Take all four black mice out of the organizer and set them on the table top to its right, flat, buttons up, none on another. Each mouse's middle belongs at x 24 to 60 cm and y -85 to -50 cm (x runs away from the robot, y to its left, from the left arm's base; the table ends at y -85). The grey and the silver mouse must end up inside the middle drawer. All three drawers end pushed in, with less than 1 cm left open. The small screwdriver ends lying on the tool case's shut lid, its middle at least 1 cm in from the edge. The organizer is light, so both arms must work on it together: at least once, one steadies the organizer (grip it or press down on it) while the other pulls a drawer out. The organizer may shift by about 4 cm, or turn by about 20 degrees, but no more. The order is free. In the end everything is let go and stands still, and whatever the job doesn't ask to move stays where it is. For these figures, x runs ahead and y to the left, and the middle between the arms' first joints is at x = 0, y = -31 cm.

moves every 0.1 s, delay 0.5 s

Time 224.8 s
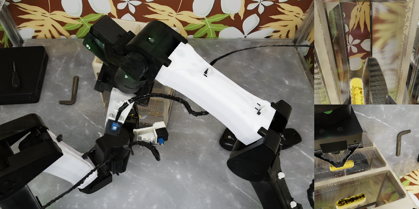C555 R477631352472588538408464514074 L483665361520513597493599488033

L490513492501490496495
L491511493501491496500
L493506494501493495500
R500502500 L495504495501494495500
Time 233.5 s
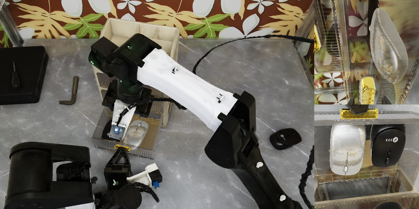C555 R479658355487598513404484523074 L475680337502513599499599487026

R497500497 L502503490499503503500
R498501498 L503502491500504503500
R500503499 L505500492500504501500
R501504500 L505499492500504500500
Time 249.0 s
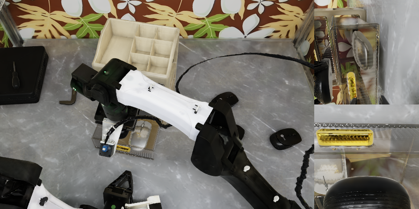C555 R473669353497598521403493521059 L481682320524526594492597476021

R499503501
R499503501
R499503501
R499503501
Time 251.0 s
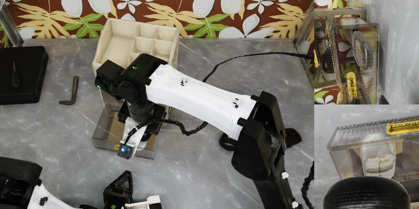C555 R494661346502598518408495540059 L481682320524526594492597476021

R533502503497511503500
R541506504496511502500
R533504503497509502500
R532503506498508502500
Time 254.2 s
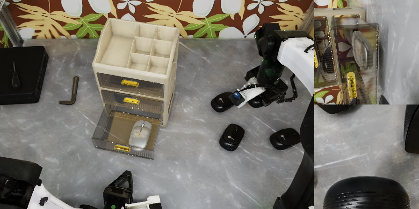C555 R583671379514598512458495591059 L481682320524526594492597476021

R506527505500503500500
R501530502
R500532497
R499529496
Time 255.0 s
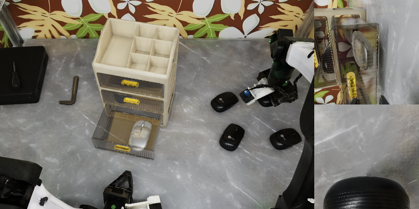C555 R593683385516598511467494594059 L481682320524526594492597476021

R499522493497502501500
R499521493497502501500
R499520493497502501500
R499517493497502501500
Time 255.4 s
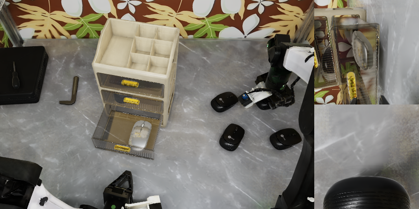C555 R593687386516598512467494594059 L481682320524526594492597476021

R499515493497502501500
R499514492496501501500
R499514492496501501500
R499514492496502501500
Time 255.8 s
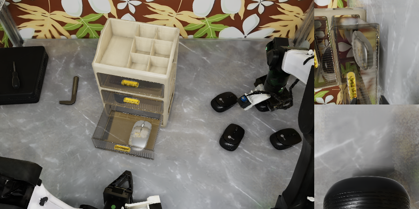C555 R593689386516598513467493594059 L481682320524526594492597476021

R499512492496501501500
R499507495
R499502498
hold
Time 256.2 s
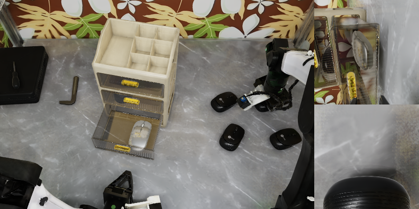C555 R593690386516598513467493594059 L481682320524526594492597476021

hold
R500499499500500500515
R500499499500500500515
R500499499500500500510
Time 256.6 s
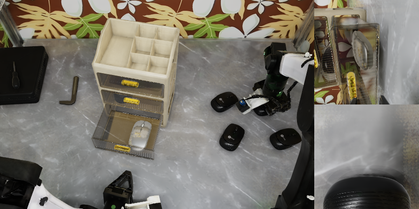C555 R593693384516598510468496595059 L481682320524526594492597476021

hold
hold
hold
R499480499
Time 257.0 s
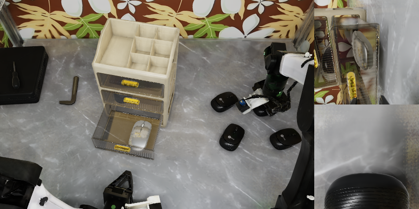C555 R593693384516598510468496595073 L481682320524526594492597476021

R498461499
R480448491501493501500
R463440486504485503500
R453450478503482503500
R451466475501482504500
R456482473498484504500
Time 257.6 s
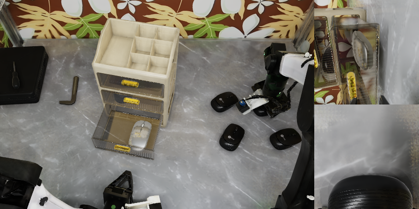C555 R593692383516599507468498595073 L481682320524526594492597476021

R469491479497488504500
R469489481499488504500
R466485482501487504500
R459483478501485505500
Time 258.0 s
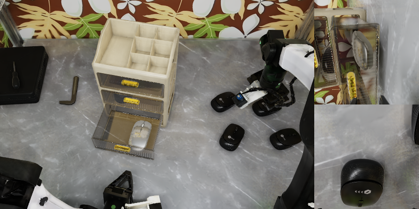C555 R581676380514598515456492590073 L481682320524526594492597476021

R465485483501488504500
R467486482501488504500
R466488480500488504500
R460488476500486504500
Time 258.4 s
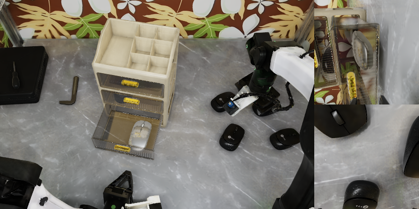C555 R570674372510599513445494583073 L481682320524526594492597476021

R467488481501489504500
R468488480501490504500
R467488479501490504500
R461487475501488504500
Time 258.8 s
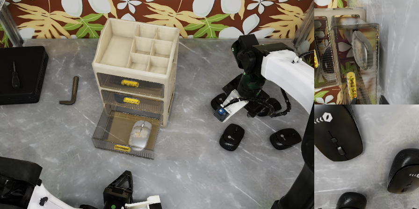C555 R561672368507599515437493577073 L481682320524526594492597476021

R468489480500491504500
R470489480500492504500
R468489480500492504500
R461487477501489504500
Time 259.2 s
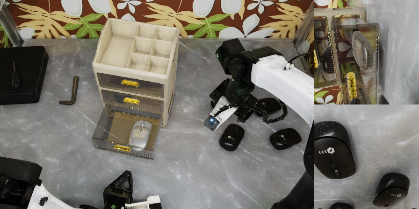C555 R550669362503599516427491568073 L481682320524526594492597476021

R467487481501491504500
R468485485501492504500
R465483487501492504500
R456482486502490504500
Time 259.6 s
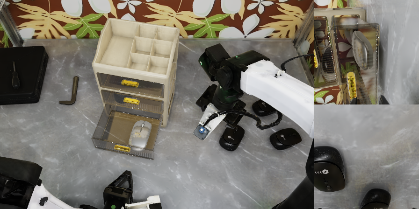C555 R540668356500599516420490560073 L481682320524526594492597476021

R464487488501492503500
R465493493499494501500
R464494497498494500500
R455491500498492500500
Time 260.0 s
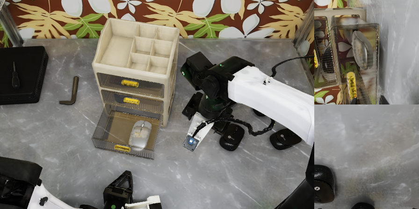C555 R529666350497599516414490550073 L481682320524526594492597476021

R465492499498493500500
R467493502497494500500
R466494504496494500500
R459494506496493500500
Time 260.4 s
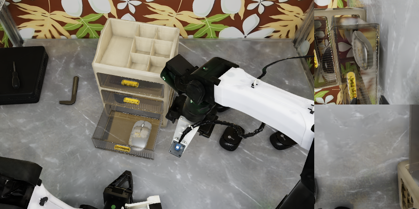C555 R517663347495599516410488542073 L481682320524526594492597476021

R465496502496493500500
R472497499495493500500
R478497499495494500500
R478496500496494500500
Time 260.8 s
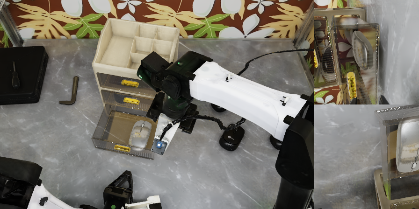C555 R506661349494599515407489536073 L481682320524526594492597476021

R480498499496494500500
R483499497496494500500
R487500496496494500500
R488499496496494500500
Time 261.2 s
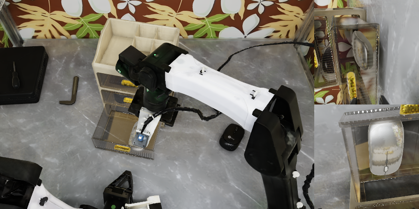C555 R495660352494599513406490532073 L481682320524526594492597476021

R488499496496495500500
R487500496497495500500
R488501495497495500500
R491501494497495500500
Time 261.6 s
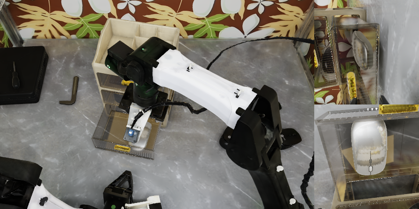C555 R490660354493599511405490530073 L481682320524526594492597476021

R494500495497496501500
R496500495497496501500
R496500495497497501500
R495500496498497501500
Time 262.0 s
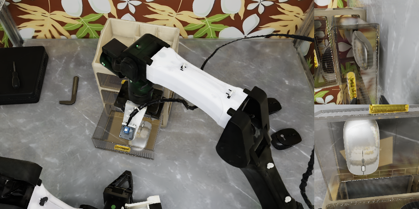C555 R487660355494599510404491528073 L481682320524526594492597476021

R495500497498497501500
R496501497498497501500
R497501497
R498501497
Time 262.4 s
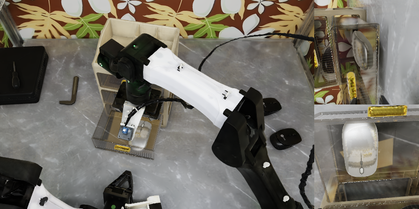C555 R487660354494599509404492527073 L481682320524526594492597476021

hold
hold
hold
hold
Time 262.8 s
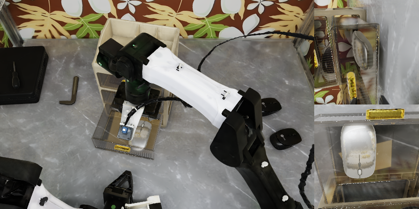C555 R486660354493599507404491525073 L481682320524526594492597476021

hold
R501512499501501497495
R501525498501501493495
R502536497503501491491
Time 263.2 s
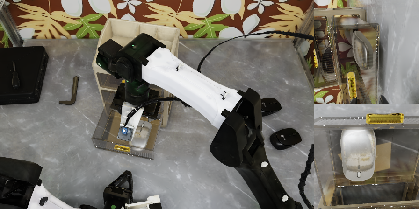C555 R485660353493599507403491524073 L481682320524526594492597476021

R501536500505502491493
R502532503507503492500
R500523507508503495500
R501520508507503496500
R502517507506503496500
R502515507505503496500
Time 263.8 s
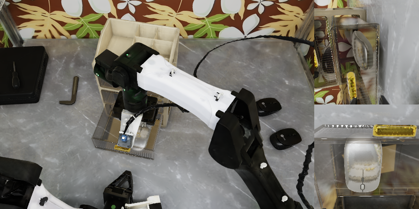C555 R486669350501600505403500522063 L481682320524526594492597476021

R503513505505503496500
R503513504504503497500
R504513504503503497500
R503512504503502498500
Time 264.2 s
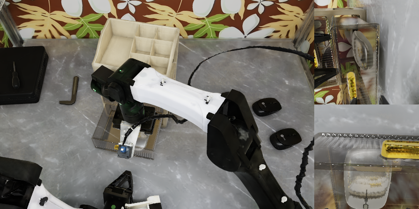C555 R486676350505600509403503522063 L481682320524526594492597476021

R503512504503502498500
R504510504502502497500
R503506504503502498500
R503504504503502498500
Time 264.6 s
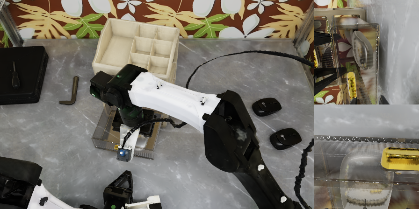C555 R485679350507599510403504523063 L481682320524526594492597476021

R503502504503502499500
R503502503502502498500
R504502503502502498500
R503501503502502498500
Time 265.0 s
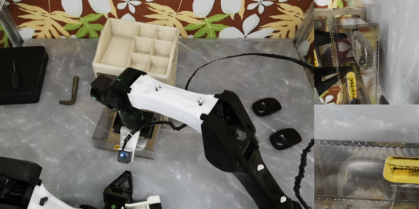C555 R486682350507599510403505523063 L481682320524526594492597476021

R503501502
R502502501
R501501500
R501502499
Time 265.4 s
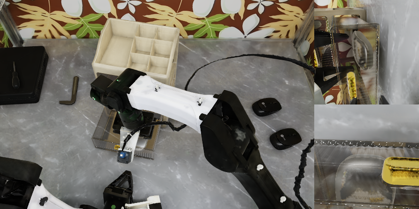C555 R486682351508599511403505524063 L481682320524526594492597476021

hold
hold
hold
hold
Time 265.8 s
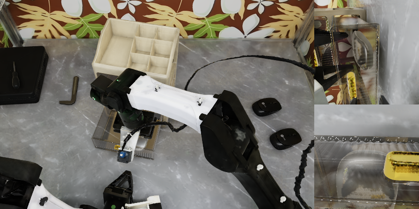C555 R486682352509599513403505525063 L481682320524526594492597476021

R501506499
R501510499
R500512500
R497506502
R497505503
R497506502
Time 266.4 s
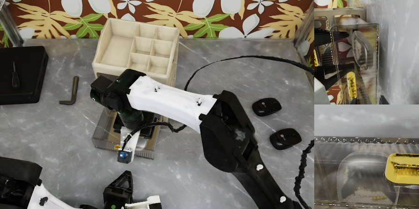C555 R486682351509599512403506525063 L481682320524526594492597476021

R497508502
R497505502
R497505503
R497505502
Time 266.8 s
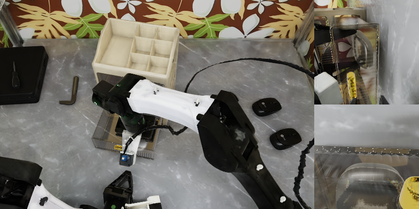C555 R487686351510599512403507525063 L481682320524526594492597476021

R497503502
R497501502
R498500502500500502495
R498500502500500502495
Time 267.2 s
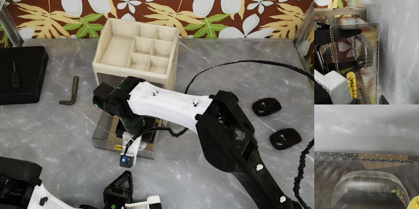C555 R487688351510599512403507525063 L481682320524526594492597476021

R499500502500500502490
R500500501500500501490
R501500501500500500490
R501500501500500500495
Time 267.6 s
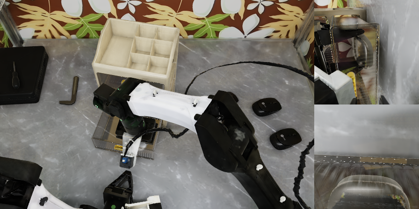C555 R487689351510599512403507525060 L481682320524526594492597476021

R501500500500500501495
R501500500500500501495
R500500500500500500505
hold
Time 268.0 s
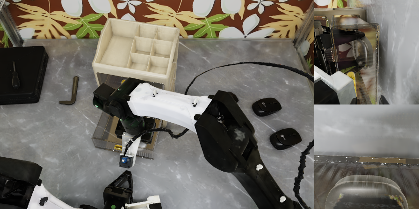C555 R487689351509599513403506525055 L481682320524526594492597476021

hold
R500497500
R500494500
R500488500
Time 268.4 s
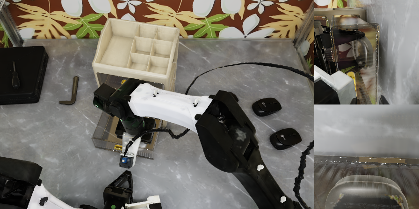C555 R487689351509599513403505525055 L481682320524526594492597476021

R499482501
R498474502
R498468501
R500466500
R502464499
R503465497
R504468495
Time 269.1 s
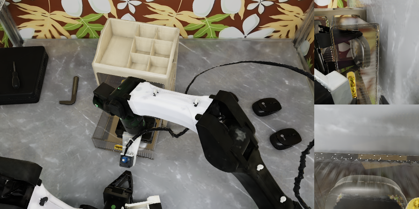C555 R486685351509599513403506525055 L481682320524526594492597476021

R505470488
R504470483
R502475486
R502481489
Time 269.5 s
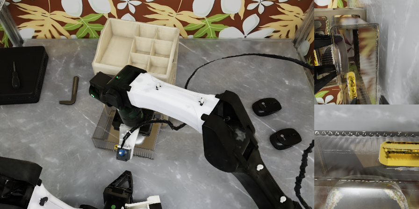C555 R485676352507599514403504525055 L481682320524526594492597476021

R502485494
R501486498502501502500
R500486499503501502500
R500486499503501502500
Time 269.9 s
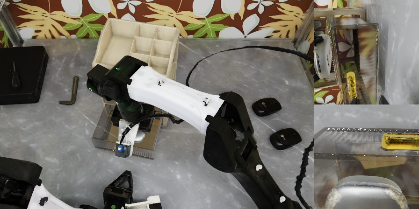C555 R486670348509599511403507524055 L481682320524526594492597476021

R500486499503501502500
R500487500503500502500
R500488500502500502500
R500492501
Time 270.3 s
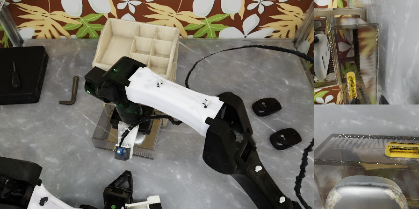C555 R486670348510599510403508524055 L481682320524526594492597476021

R499497501
hold
R499502501
R499503500
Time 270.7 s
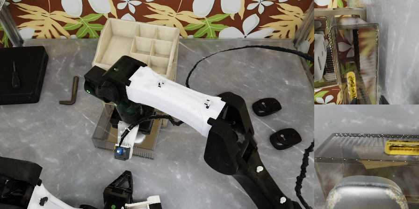C555 R486667347509599512403506525055 L481682320524526594492597476021

R499503500
R499503500
R500503500
R500503500
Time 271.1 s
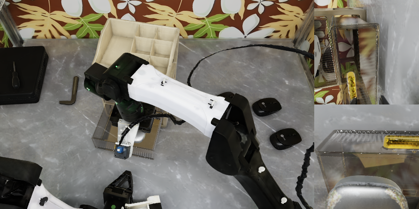C555 R486666347508599513403505525055 L481682320524526594492597476021

R499503500
R500503500
R506490495501500502500 L495498509503495499500
R512478491502500503500 L490497519506490499500
R512475491502500503500 L490497519506490499500
R515464494504500506500 L489495519507489499505
R521462495504500506500 L491492519507490498505
R525466495503500505500 L490493520507489498500
R525463500505500506500 L491493522507490499500
R525462503506499507500 L495493523506492498500
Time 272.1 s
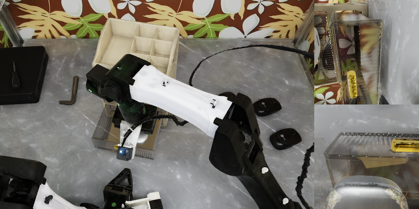C555 R489662345507599513403503525055 L478682324517523596493597478022

R522470505505499505500 L498492519505494498500
R517473506505499505500 L504491523504497497500
R513475507505498505500 L510490527503500496500
R509484506503498503500 L512493536501501497500
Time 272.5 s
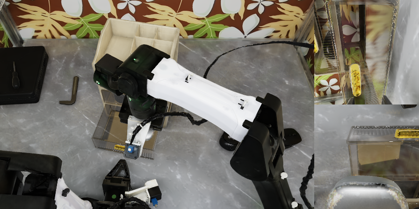C555 R494652343501599517403497525055 L476682330508518598495598483025

R506488505503498502500 L518491541501504496500
R504492503 L518492530501505496500
R502493503 L521493531501506497500
R502493503 L521494532501507498500
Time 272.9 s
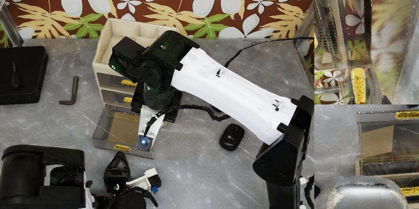C555 R499642344495597522404489526055 L474682337499514599495599486026

R502493503 L518495530501506498500
R502494502 L516497528501506498500
R501495502 L516498523500506499500
R500498502 L515498524500505499500
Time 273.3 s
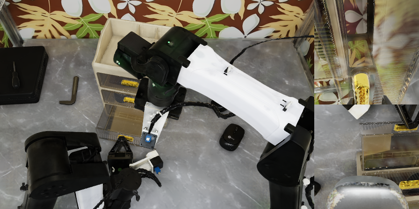C555 R500641345494597523404489525055 L476681348497514599496599486026

R499501502 L513498518500505499500
R498502501 L511501515500505500500
R499502501 L510502512500505501500
R499502501 L510502513500504501500
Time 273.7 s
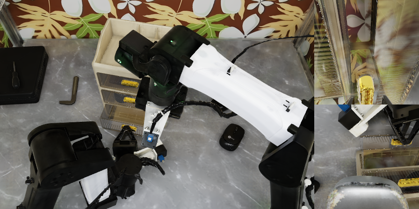C555 R501639345493597524404487524055 L478680357498514599497599486026

R500502500 L509500512500504500500
R500502500 L509500512500504500500
R500502500 L508501512500504500500
R500502500 L508501512500503500500
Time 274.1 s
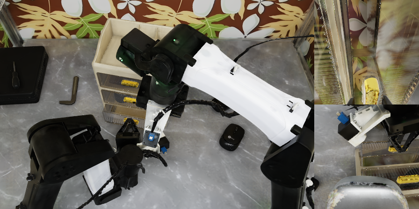C555 R501639345492597525404486523055 L480680362499514599498599486026

R500502500 L508501509500503500500
R500502500 L507501506500503500500
L506501504500504500500
R500502500 L505501504500504500500
